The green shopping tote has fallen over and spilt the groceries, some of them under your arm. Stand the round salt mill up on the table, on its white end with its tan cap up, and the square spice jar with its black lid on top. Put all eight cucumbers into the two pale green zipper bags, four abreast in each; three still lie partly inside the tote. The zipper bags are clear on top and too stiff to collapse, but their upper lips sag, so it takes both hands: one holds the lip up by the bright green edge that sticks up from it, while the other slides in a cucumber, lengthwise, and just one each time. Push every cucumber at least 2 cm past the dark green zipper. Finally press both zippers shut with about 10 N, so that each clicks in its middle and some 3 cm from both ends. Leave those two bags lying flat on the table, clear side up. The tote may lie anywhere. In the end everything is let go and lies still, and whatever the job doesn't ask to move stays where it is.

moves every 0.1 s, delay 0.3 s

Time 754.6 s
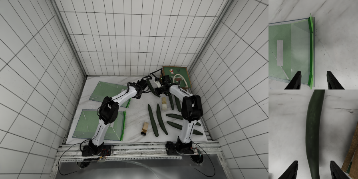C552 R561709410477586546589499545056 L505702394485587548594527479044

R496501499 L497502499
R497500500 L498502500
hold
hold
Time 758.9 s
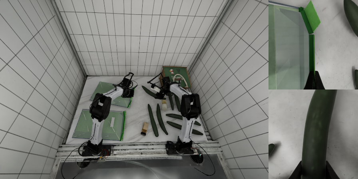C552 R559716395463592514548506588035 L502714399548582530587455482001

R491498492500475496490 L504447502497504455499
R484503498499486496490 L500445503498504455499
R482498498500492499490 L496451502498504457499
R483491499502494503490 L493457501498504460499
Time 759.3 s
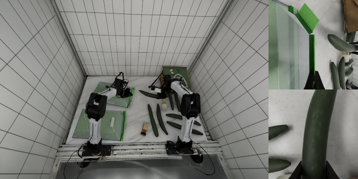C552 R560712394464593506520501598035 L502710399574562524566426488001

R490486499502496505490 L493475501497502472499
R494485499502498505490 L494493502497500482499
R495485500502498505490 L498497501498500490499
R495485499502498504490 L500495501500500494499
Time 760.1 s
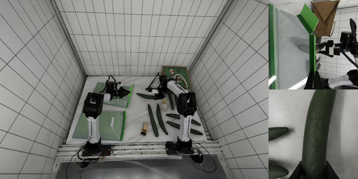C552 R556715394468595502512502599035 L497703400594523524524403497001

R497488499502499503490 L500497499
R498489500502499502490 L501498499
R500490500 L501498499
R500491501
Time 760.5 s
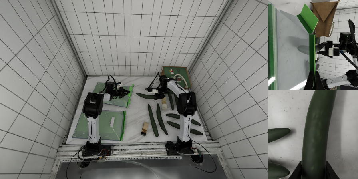C552 R555714394466594501510503599035 L497702400595522524523403498001

R500494501
R500498501
hold
R501502501
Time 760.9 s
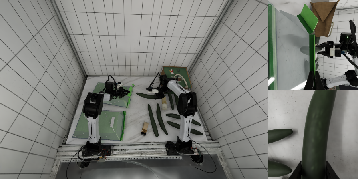C552 R555712393464593502510502600035 L497702400595521524522402498001

R501502501
R501502501
R500502500
R500502500
R500502500
R500502500
R500503500
R500503499
R500503499
R500503499
R500503499
R489504504500503501508
R478505508500506502500
R459506512501507505500
R441508514501506508500
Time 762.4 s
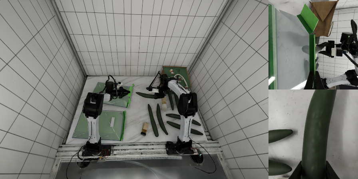C552 R555711394464593503510501599035 L497702400595521524522402498001

R432511519502504513500
R430513523502504517500
R435513529504504522500
R438511535506504526500
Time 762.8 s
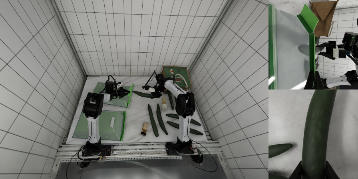C552 R544711395461592505513500599035 L497702400595521524522402498001

R441510536507504528500
R441510536507503528500
R452510528506502522500
R463510521505500516500
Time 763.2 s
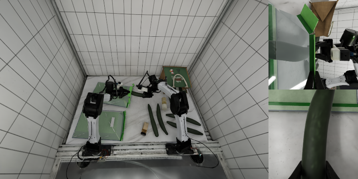C552 R526716401446584507516502599035 L497702400595521524522402497001

R478506514504500509500
R488504510504500504500
R492501508504500503500
R492501508504500503500
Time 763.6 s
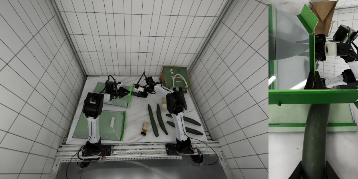C552 R515721406434575510519503598035 L497702400595521524522402497001

R492501508504500503500
R492501507503500503500
R489497511505500505514
R486493515507500507514
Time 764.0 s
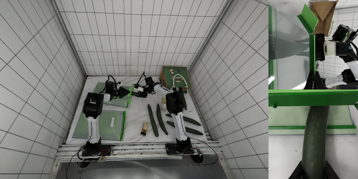C552 R515722406433574511519503598035 L497702400595521524522402497001

R494489516510504512508
R506491513510509515500
R529495503509515518500
R546487501511519520500
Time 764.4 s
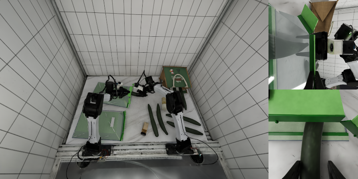C552 R512718409429569514518499598048 L497702400595521524522402497001

R557482501512522521500
R557481502513523521500
R545494499508519514500
R535506494503515507500
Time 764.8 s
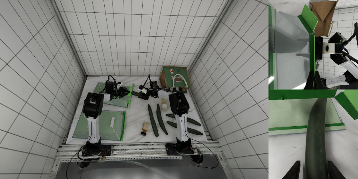C552 R521721406422557526531500595048 L497702400595521524522402497001

R520503499502509503500
R510499500503506501500
R505494503504504500500
R504496501503504500500
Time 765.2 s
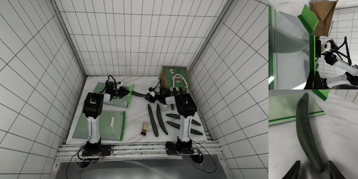C552 R536723403422547541548503588048 L497702400595521524522402497001

R505499500501503499500
R505501499500503499500
R505501500500503499500
R504502500500503499500
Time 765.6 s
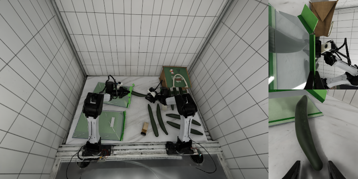C552 R537722404422544543549501587048 L497702400595521524522402497001

R503501501
R502501502
R501500502
hold
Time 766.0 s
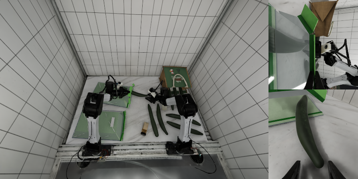C552 R537722403422545544550501587048 L497702400595521524522402497001

hold
hold
hold
R495501502499500499493
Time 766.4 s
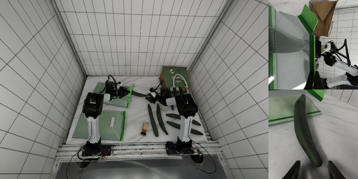C552 R538722403423545545551501586048 L497702400595521524522402497001

R490502505498501498493
R491500505499500498500
R491498504500498499500
R494501501
R497503500
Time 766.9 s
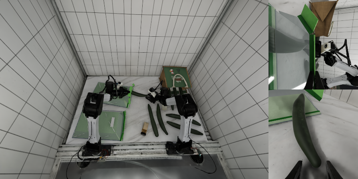C552 R537722404424546546552500585042 L497702400595521524522402497001

R497503500
R497503500
R497503500499499500470
R497503500499499500470
R497505498499499500484
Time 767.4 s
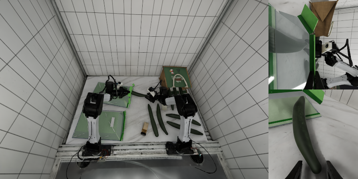C552 R536721405424546546552500586042 L497702400595521524522402497001

R499505500499500499490
R499505500499500500490
R499505500499500500490
R499504500
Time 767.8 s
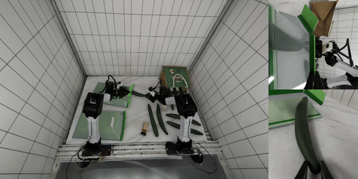C552 R536721405423545545551500586023 L497702400595521524522402497001

R499504500
R499504500
R500504500
R500504500
R500504499
R500504499
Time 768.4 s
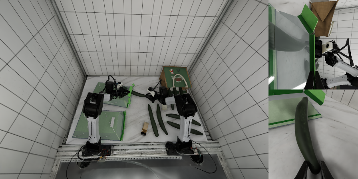C552 R535721405423545545551500586022 L497702400595521524522403497001

R500503499
R501503499
R501503499
R501503499
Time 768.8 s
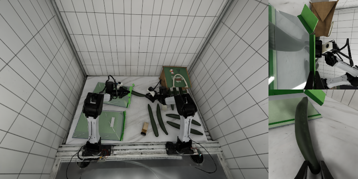C552 R535721405423545545550500586022 L497702400595521524522403497001

R501503499
R500503499
R500503498
R500503498
R500503498
R500503498
R500503498
R490498506501502503506
R479493514503503506500
R460490521504502509500
R447487526505501511500
R441486529506501512500 L503499497
R441484530507501512500 L504499497
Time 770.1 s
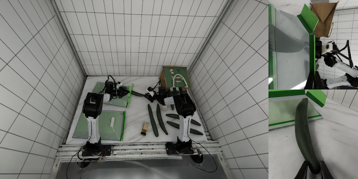C552 R529721406420541545549501587022 L496702401594521526523403498001

R443483531507502512500 L504499497
R441485531506502511500 L505499496
R440492528504503509500 L506499495499503499499
R443498527502503507500 L506499496
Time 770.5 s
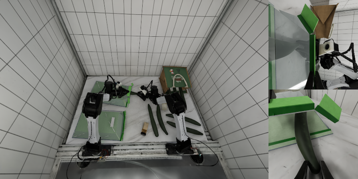C552 R512721412415532543545502589023 L495702402594521527523403497001

R459502521501502504500 L505499496
R471502516501501502500 L504499497
R488501511500501501500 L504499497
R498499508 L504499498
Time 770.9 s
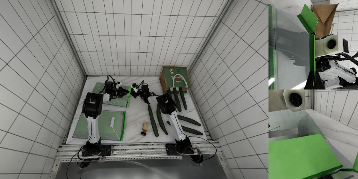C552 R490719418412520542543501590021 L495702401594522526523403498001

R503499506 L503499498
R503499506 L503499498
R503499506 L503499498
R503499506 L503498498
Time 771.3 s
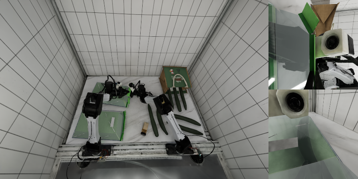C552 R484719420411518541542501591022 L495702401594522526523403498001

R503499505500501499514 L502498499
R503499505501501499510 L502499499
R502499504501500499506
hold
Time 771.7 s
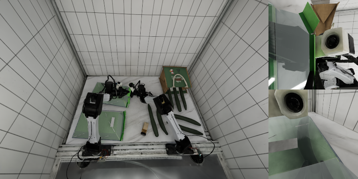C552 R484719421411518542543501590026 L496702401594521525523403498001

R499498500
R499498500
R499498499
R499497500
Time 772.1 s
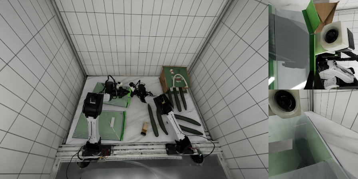C552 R485719422412519543544502590032 L496702401594521525523403498001

R499498500
R499498500
R500498500
R500498500
R500498499
R512493493504496501500
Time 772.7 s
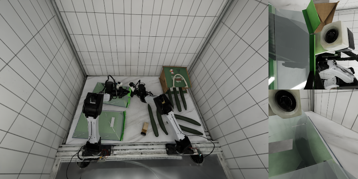C552 R485719422411519543544501590032 L496702401594521525523403498001

R523487486506493503500
R549487481505495502500
R570487479502497500500 L497499503
R585482486496508497500 L493501506500496501499
R590476494493519496500 L491502508500495502499
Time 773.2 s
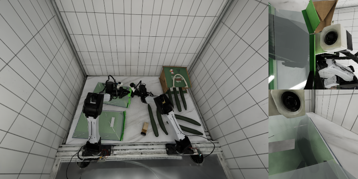C552 R488719420410516541542499591032 L498702399595520522522402496001

R586469490490529494500 L491503508500495502499
R579462486489537494500 L491503508500495502499
R569461480490539494506 L493503507500496502499
R563463478491540494506 L493503507500496502499
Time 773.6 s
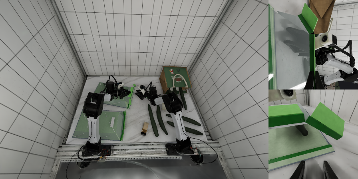C552 R514721415416526549551504586032 L499701398596519520520402496001

R563473474490540494507 L494502507500496502499
R563483468489540493505 L494503506500496502499
R567486461489538493506 L495503505500496502499
R570485457490536494500 L496504504499497502499
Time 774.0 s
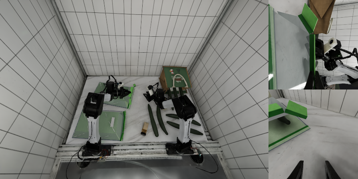C552 R537714406446543572581506558039 L499701399596519520520402496001

R572484456492529495500 L496503504499497501499
R570485455494524496500 L496503503499497501499
R567490455495516499500 L497503503
R563495454495510501500 L498502502
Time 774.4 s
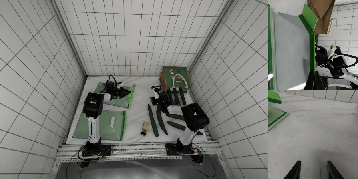C552 R555712392475557578595502530045 L498701399596520521521402496001

R564496455497508501500 L499502501
R563495456499507501500
R553491468502508500500
R543488479505509500500
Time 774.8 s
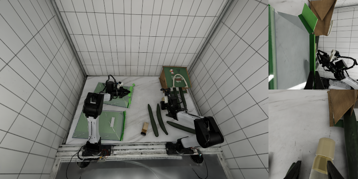C552 R575711381489562578599500514045 L497701400595520523522402496001

R521490490505505500500
R508493493504502501500
R501493496504500501500
R500492497505500502500 L500501498
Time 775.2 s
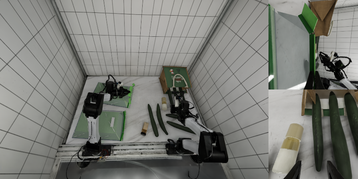C552 R593709372500563578600499502045 L497701400595521523522403496001

R500491497505500502500 L500501498
R500491498505500502500 L500501498
R501491500505500501500 L500501498
R501494501503500501500 L500501498
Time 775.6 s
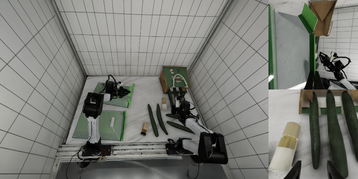C552 R594710371500563578600498501045 L497701400595520523522402496001

R500497501 L500501498
R500497502
R500497502
R500498501
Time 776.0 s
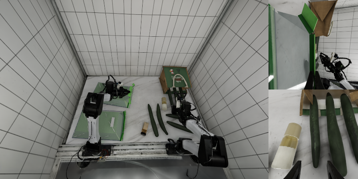C552 R594708370499561579600499501045 L497702400595520523522402496001

hold
hold
hold
hold
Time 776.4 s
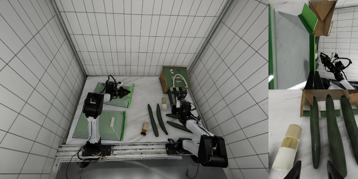C552 R594708371499560580600500501045 L497702400595520523522402496001

R498498516505496500500
R496496532510492499500
R498509546508491499500
R501517553506492499500
R504515547505496499500
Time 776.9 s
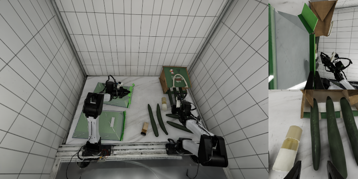C552 R594708372498559581600500502045 L497702400595520523522402496001

R506512537505499498500
R504507523504500498500
R503507515502500499500
R502504509501500499500
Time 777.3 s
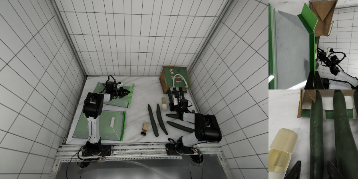C552 R595718383494560579600501507045 L497702400595521523522403497001

R502502507500500499500
R501501506
R502501506
R502501506
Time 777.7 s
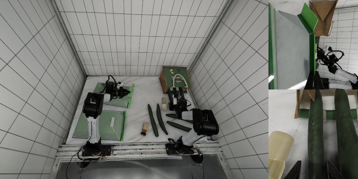C552 R595721386494559580600501507045 L497702400595521523522403497001

R501501506
R501501505499500499465
R501501504499500499465
R501502501499500499481
R500502501499500499483
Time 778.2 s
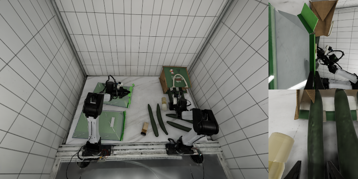C552 R595721387494559580600501507037 L497702400595521523522403497001

R500502500499500499483
R500502499499500500483
R500502499
R500502499
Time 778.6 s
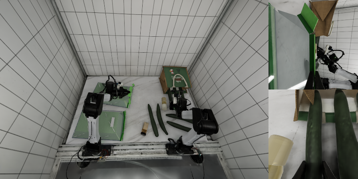C552 R595721388494559581600500507027 L497702400595521523522403497001

R500502499
R500502499
R500502499
R500502499
R500502499
R500502498
R500502498
R500502498
R500502499
R500502499
R500502499
R500502499
R500502498
R500502499
R500502499
R500502499
R500502499
R500501499
R500501499
R498502479486499500490
R496502460474498501490
R494487442473497501490
R492480428476496502490
R491482418484494502490
R490483418492493503490
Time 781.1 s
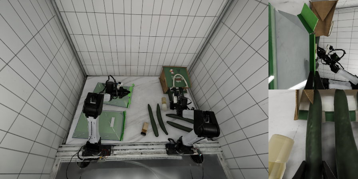C552 R595718385494566575600500508027 L497702400595521523522403497001

R486479428501489503490
R482470442507485502490
R472460481513475501490
R464457512514466501490
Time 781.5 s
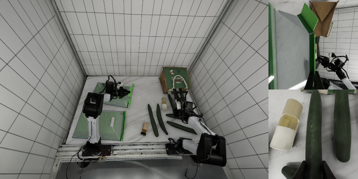C552 R595713360492578562600503509027 L497702400595521523522403497001

R457459531512461501490
R455455539514459502490
R452457538516458502490
R452461536516458502490
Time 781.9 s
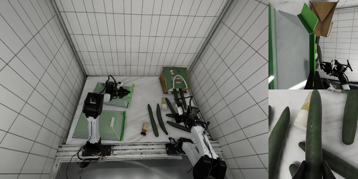C552 R589707350479578560596504528027 L497702400595521523522403497001

R452469535515458502490
R452476534513458503490
R455484533512459503490
R457489532510460502490
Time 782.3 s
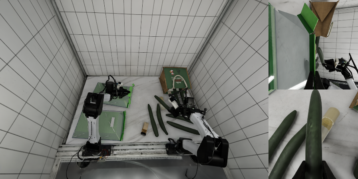C552 R578703360458577547579506561027 L497702400595521523522403497001

R458500535508465498490
R458509537506469494490
R459509528505479496490
R465506519503489498490
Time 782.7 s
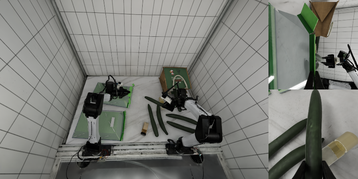C552 R567706370445579528551505586027 L497702400595521523522403497001

R478495511505495501490
R486486512506498503490
R492485511506500503490
R493484511506500504490
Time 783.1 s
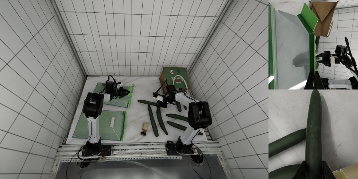C552 R556714376446583513532506595027 L497702400595521523522403497001

R493484510506500504490
R493484510506500504490
R493485510506500504490
R493486508505499504490
R494488505504499503490
